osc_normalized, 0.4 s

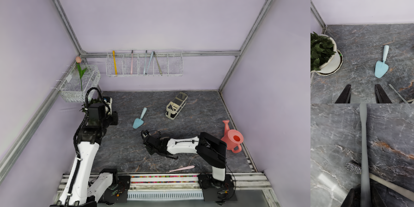R 220 85 15, 44 33 -83, 61 -79 1, 26. L 301 292 284, 80 -3 -60, -4 -100 0, 35. Camera -114 54 884, 63 -1 -78, -1 -100 0

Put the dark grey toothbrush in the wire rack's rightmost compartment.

[-0.005, 0.004, 0.005, -0.004, 0.003, 0.000, 0.75, 0.000, 0.000, 0.000, 0.000, 0.000, 0.000, 0.22]
